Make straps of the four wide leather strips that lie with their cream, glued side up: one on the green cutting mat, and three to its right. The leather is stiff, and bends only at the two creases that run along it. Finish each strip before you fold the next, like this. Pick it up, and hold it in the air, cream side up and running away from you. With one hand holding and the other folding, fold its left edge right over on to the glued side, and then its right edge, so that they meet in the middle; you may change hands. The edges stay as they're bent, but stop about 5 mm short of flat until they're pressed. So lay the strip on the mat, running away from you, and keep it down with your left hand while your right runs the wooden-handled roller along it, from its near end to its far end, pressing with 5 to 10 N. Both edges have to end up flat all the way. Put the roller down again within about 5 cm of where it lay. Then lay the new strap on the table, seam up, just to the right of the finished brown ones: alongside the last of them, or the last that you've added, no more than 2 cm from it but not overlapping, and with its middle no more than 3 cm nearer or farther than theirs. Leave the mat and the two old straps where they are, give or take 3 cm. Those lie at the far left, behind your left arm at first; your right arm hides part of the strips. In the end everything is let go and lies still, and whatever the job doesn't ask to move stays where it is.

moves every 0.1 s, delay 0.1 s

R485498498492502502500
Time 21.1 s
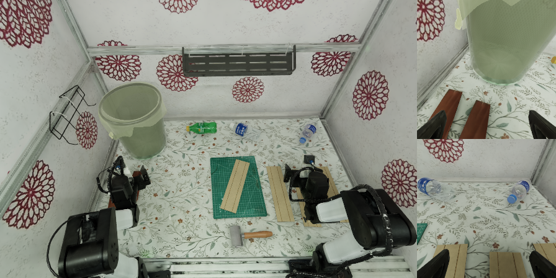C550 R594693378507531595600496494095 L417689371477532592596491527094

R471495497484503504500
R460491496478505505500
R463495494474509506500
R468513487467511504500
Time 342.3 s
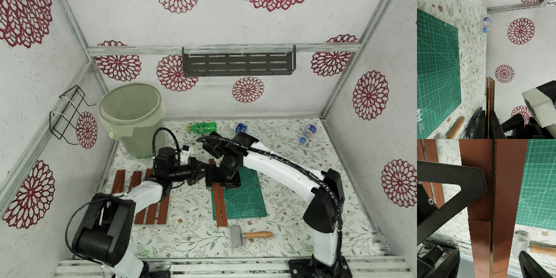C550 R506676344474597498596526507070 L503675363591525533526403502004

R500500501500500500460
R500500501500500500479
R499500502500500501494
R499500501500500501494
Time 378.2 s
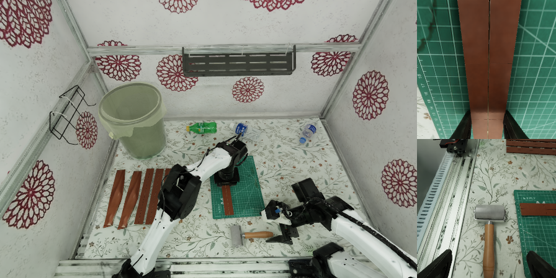C550 R546690313424565494492499600088 L516715365501600500600499507035

L502480502
L486471498
L470466494501501499500
L456471490500502500500
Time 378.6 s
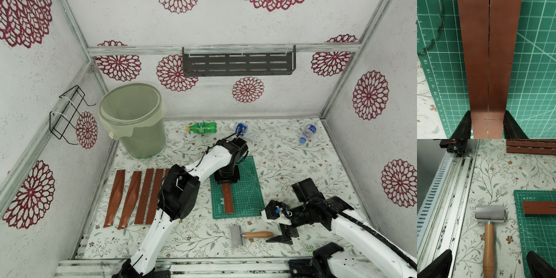C550 R545690313424565495492499600088 L513711364501600499600499507035

L452472493502502499500
L460478497504503498500
L463487496504504498500
L464492497504504498500
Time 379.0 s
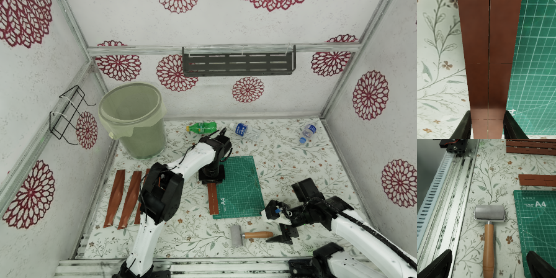C550 R545690313424565495492499600088 L499705362500600497600501507035

L466493498505504498500
L464493500505504498500
L463494500506504497500
L464495500506504498500
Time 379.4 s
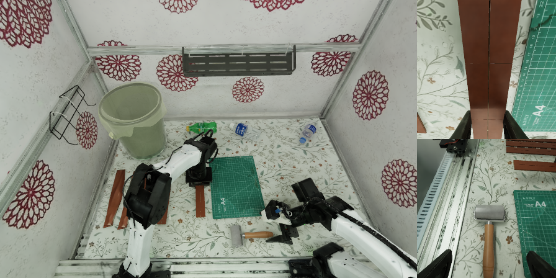C550 R545690313424565495492499600088 L487705359500600496600501505035

L463498499506504498500
L463500500506504498500
L465501500506504499500
L469506502506504499500
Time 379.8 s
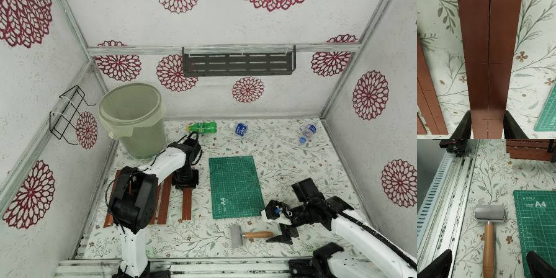C550 R545690313424565495492499600088 L473706357500600496600500504035

L475508503506504499500
L479510503506504499500
L482508504506504499500
L487504506506503499500
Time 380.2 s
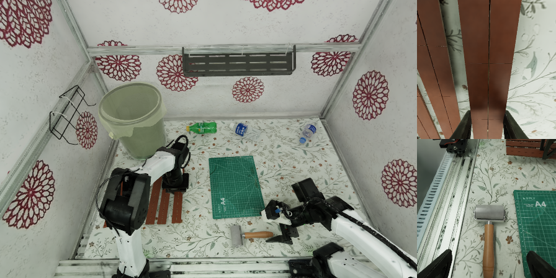C550 R545690313424565495492499600088 L465711355501600496600499502035

L493502507506503499500
L497503507506502500500
L499503505505501500500
L499504504505501500500
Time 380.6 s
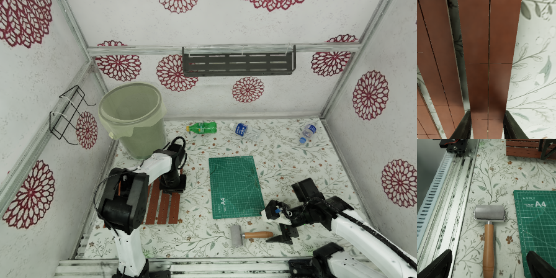C550 R545690313424565495492499600088 L463713356501600498600499500035

L499506504504500500500
L498507503504500500500
L498506503503500500500
L498507502
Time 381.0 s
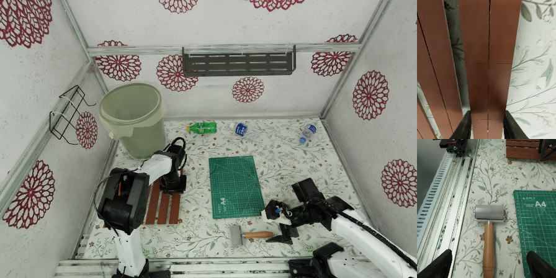C550 R545690313424565495492499600088 L463714356502600499600498500035

L498506502
L498505501
L498505501
L498505501
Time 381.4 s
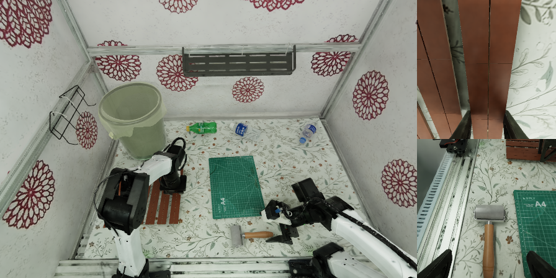C550 R545690313424565495492499600088 L463715357502600500600498500035

L498505500
L498505500
L498504500
L498502501
L498501502
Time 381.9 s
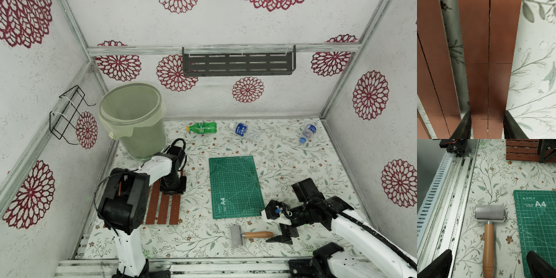C550 R545690313424565495492499600088 L463716357502600501600498499035

hold
hold
hold
hold
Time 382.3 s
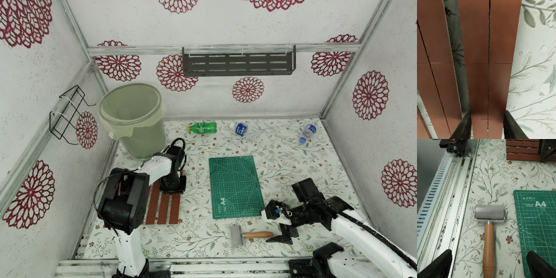C550 R545690313424565495492499600088 L462716357502600502600498500035

hold
L500500499500500500514
L500500499500500500508
hold
hold
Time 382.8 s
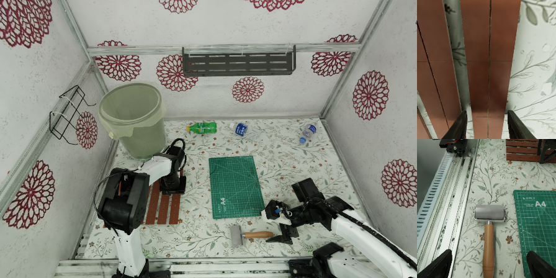C550 R545690313424565495492499600088 L462716357502600501600498500045

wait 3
L500489500
L500479500
L501464496
L501448495
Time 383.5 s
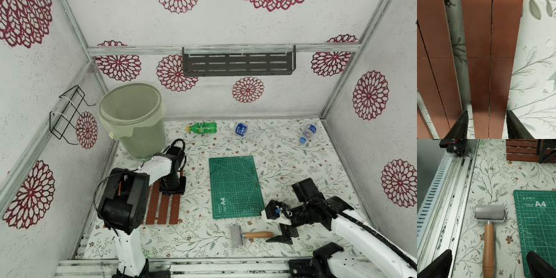C550 R545690313424565495492499600088 L462715356501600499600499500043

L502435490
L503430484
L502451483
L502472486
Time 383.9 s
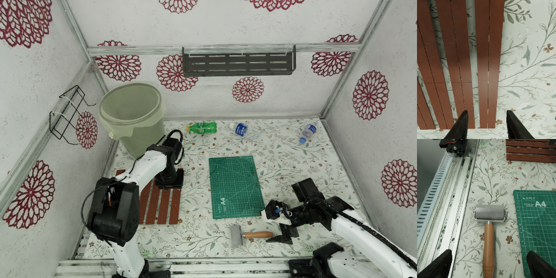C550 R545690313424565495492499600088 L462698355502600504600498499043

L502489489497500501500
L502493493
L503493497
L503493499
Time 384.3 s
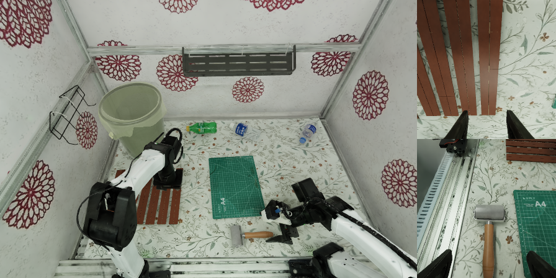C550 R545690313424565495492499600088 L461695352501600501600499499043

L503493501
L502493502
L501495502
L500497501
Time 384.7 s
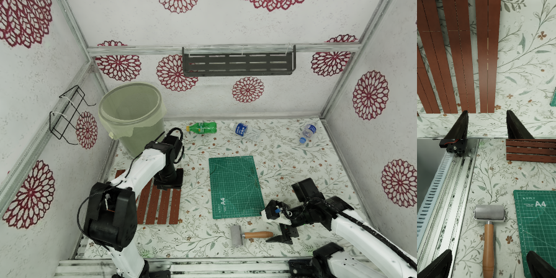C550 R545690313424565495492499600088 L462694352501600501600499499043

L500498500
L500498500
hold
hold
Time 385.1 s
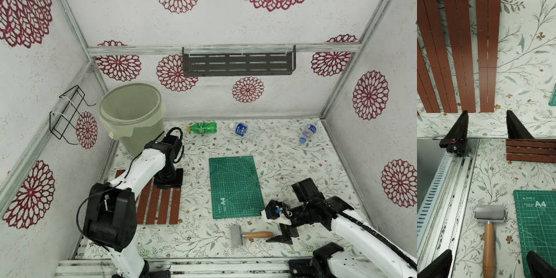C550 R545690313424565495492499600088 L462693352501600501600499499043

hold
hold
hold
hold
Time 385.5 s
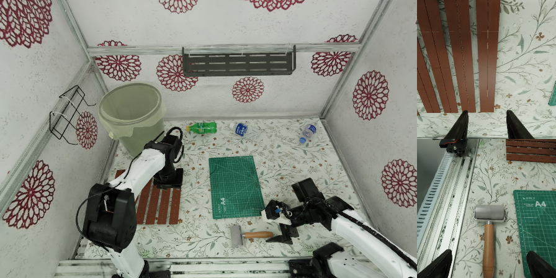C550 R545690313424565495492499600088 L462693352501600502600499499043

hold
hold
hold
hold
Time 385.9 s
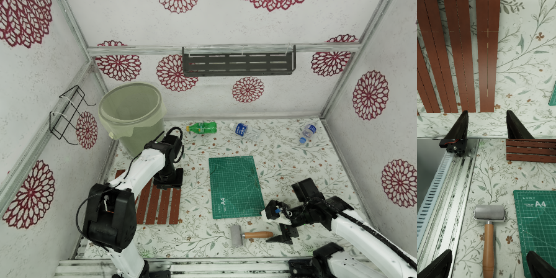C550 R545690313424565495492499600088 L462693352501600502600499499043

hold
hold
hold
hold
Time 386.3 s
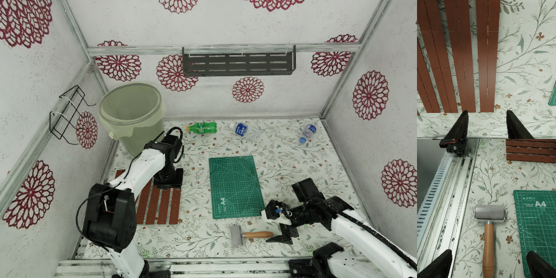C550 R545690313424565495492499600088 L462693352501600502600499499043

done
